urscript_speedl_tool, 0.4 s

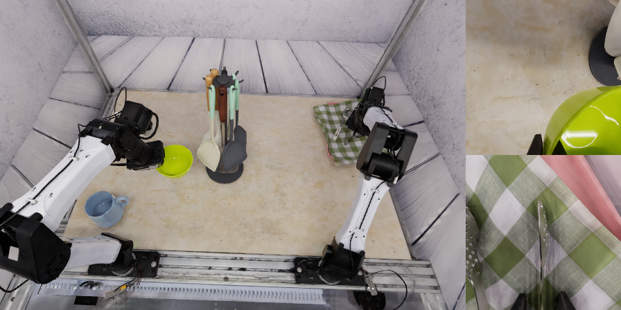R 527 794 673, 33 83 44, 79 1 -61, 21. L -216 658 411, 19 94 30, 97 -22 8, 5. Camera 825, 1 83 56, 100 -2 0

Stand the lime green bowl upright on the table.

speedl(in_tool([-0.007, -0.024, -0.110, 0.07, -0.05, -0.13]), a=5) # right
rq_move(192) # right
speedl(in_tool([-0.099, 0.146, 0.006, -0.16, -0.03, 0.49]), a=5) # left
rq_move(255) # left
